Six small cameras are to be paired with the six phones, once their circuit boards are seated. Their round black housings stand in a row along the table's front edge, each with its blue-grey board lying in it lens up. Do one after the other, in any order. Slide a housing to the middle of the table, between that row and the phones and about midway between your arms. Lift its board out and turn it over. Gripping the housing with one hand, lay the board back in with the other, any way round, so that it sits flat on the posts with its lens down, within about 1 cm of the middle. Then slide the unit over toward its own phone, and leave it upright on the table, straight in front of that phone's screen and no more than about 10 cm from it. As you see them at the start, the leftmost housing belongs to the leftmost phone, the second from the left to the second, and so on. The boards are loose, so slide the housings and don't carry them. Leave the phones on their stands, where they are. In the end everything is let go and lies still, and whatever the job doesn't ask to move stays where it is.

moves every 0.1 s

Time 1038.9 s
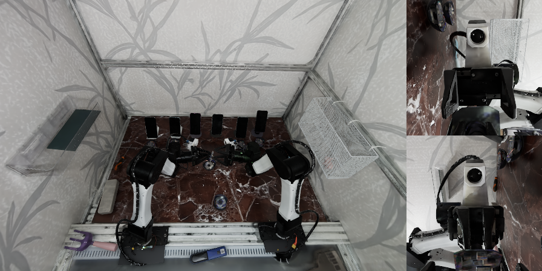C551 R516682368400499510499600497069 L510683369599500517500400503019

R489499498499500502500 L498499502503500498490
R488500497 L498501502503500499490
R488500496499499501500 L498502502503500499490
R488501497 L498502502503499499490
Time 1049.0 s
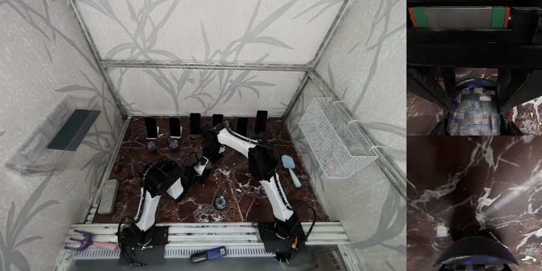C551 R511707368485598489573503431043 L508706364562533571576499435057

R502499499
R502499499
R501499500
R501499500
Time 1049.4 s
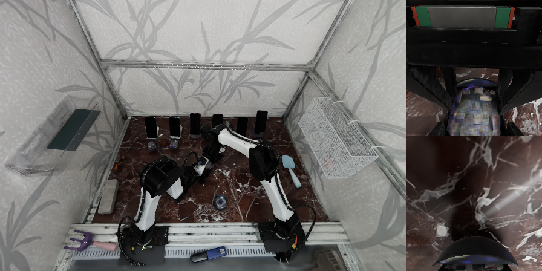C551 R511707368485598489572504431043 L508706364562533571576499435057

hold
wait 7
R500499499499500500514
R500499500500500500512
R499499501500500500508
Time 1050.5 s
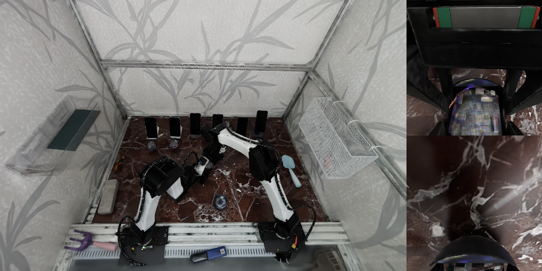C551 R512707367486598488572502431055 L508706364563533571575499434057

R498499502
R498499502
R498499502
R499495504501500501500 L500498502
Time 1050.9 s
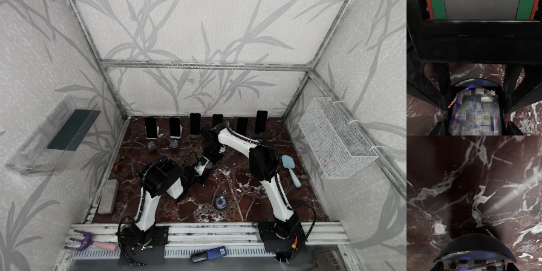C551 R512706368485598489572503431055 L508706364563533571575499434057

R499491505502500501500 L500496502502499499500
R500488505 L500496502
R501488503 L500497502
R506480505501499501500 L499497502
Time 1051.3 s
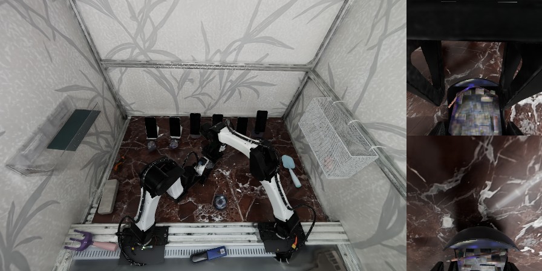C551 R511703368484598490572504431055 L508706364563533571575499434057

R510471507 L499496502
R523471502501498499500 L499496502
R535475495500496497500 L500497502
R545480488502493495530 L497498503501499499500
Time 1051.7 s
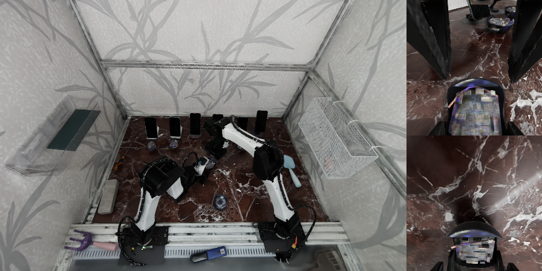C551 R516697369485598489572504431061 L509705364563531571575499434057

R549482486505491495530 L494500505500498500500
R538487490507492496517 L494501504
R523490484509488497500 L492502506499497500500
R511494476511484496500 L491502507499497500500
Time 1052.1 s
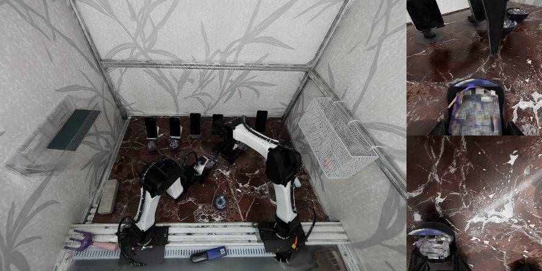C551 R528693363490599491577502436084 L508705365563531572576499434057

R507497477509485496500 L491502506499497500500
R498496472510484496500 L487502510500495500500
R493497471511485497500 L482502513500494500500
R493499468510485496500 L479502515499493500500
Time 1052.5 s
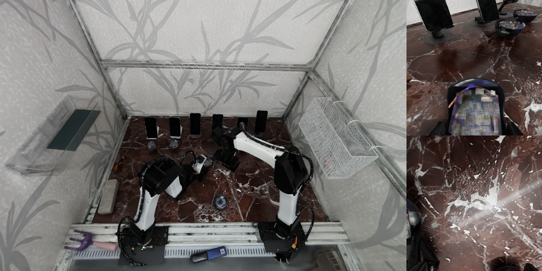C551 R528692351495600495586502449084 L505705368560530574578499438057

R493500466509486497500 L473503518499491501500
R495502467508488499500 L469504519499490501500
R498504467507490499500 L467504520499490501500
R497505465505491500500 L466505520498490501500
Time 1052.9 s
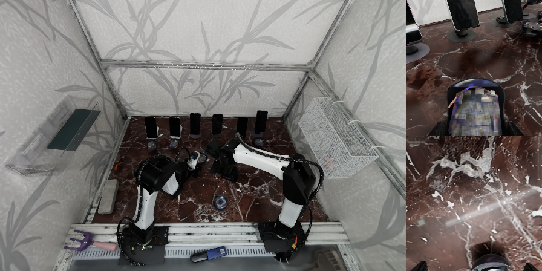C551 R526693337498600498593501462084 L496705374552530580584499445057

R496506464504492502500 L467506519497490501500
R496508462502492503500 L468507518497490501500
R497506474502495503500 L477508512497493501500
R497506473502495502500 L480511515496494502500
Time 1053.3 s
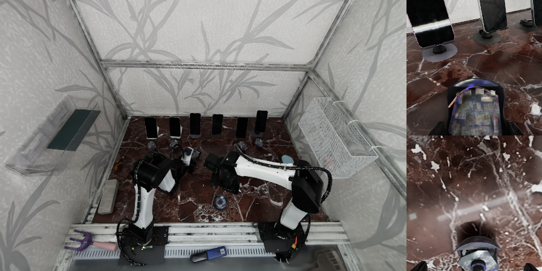C551 R526695326498600499596501471084 L487704379545529585588499453057

R497508469501494502500 L482512521495493502500
R498508468501494502500 L483514521495494502500
R499507474501495502500 L491518524494495502500
R499506484501498502500 L499523522492497503500
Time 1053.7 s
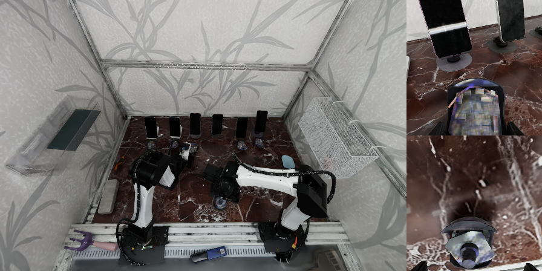C551 R525697316499600498597501478084 L484702388541527587591500458057

R499505490 L504522522492499503500
R500504493 L503520519492499503500
R500503496 L501521514492499503500
R500502498 L500523510492499503500
